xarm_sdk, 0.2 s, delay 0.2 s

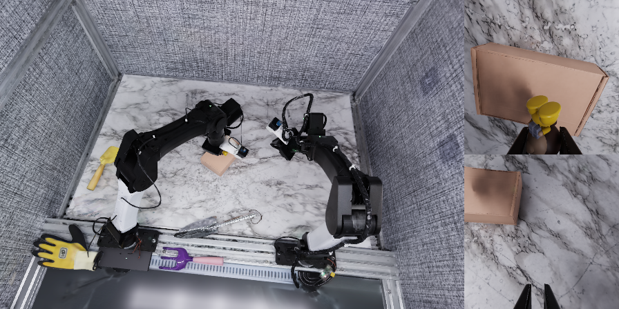R 372 -178 111, 38 59 -71, 87 -49 6, 12. L 335 28 97, 9 -4 -100, -93 36 -10, 28. Camera -106 -50 915, 46 3 -89, 9 -100 2
right.set_servo_cartesian([372.0, -178.1, 110.8, 175.5, -44.6, 63.8])
right.set_gripper_position(106)
left.set_servo_cartesian([334.6, 27.9, 97.0, -174.4, -0.1, -111.5])
left.set_gripper_position(252)

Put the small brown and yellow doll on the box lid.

right.set_servo_cartesian([372.0, -178.0, 110.9, 175.5, -44.6, 63.9])
right.set_gripper_position(121)
left.set_servo_cartesian([350.4, 22.3, 71.5, -176.8, 0.6, -111.3])
left.set_gripper_position(232)
